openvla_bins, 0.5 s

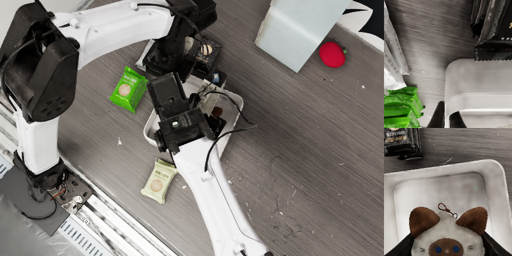R 18 -26 721, 22 -17 96, 85 52 -11, 67. L -55 -109 760, -9 41 91, 91 41 -10, 4. Camera 763, 0 -24 -97

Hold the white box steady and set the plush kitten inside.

128 132 142 127 128 129 191 128 128 128 128 128 128 0
